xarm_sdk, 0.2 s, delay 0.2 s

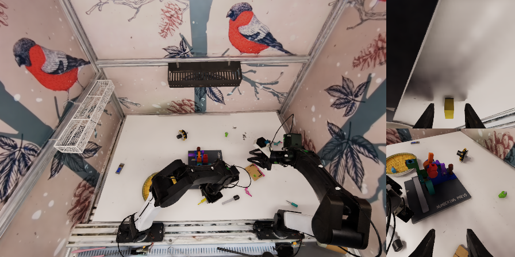R 282 -210 180, 37 77 -53, 90 -44 -1, 35. L 142 5 21, -13 23 -96, -86 -51 -1, 36. Camera -119 63 883, 64 0 -77, -2 -100 -1
right.set_servo_cartesian([282.2, -210.0, 179.9, -178.5, -58.3, 62.5])
right.set_gripper_position(335)
left.set_servo_cartesian([142.3, 4.8, 21.2, -179.5, 15.5, -59.2])
left.set_gripper_position(345)

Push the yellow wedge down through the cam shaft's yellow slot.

right.set_servo_cartesian([282.2, -210.0, 179.7, -178.6, -58.3, 62.5])
right.set_gripper_position(338)
left.set_servo_cartesian([141.7, 5.4, 18.3, -180.0, 15.7, -58.8])
left.set_gripper_position(350)
